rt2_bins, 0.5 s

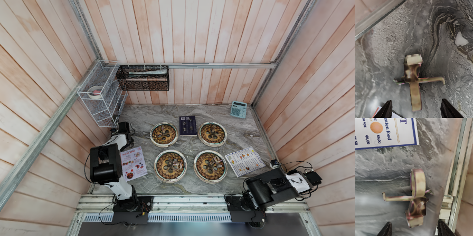R 109 -503 41, 38 -17 -91, 16 -96 24, 48. L 350 425 43, 32 39 -86, 77 -63 0, 51. Camera -138 49 907, 64 1 -77, 0 -100 -2

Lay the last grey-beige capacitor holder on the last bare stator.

0 131 128 118 128 128 128 119 130 131 118 128 127 127 107
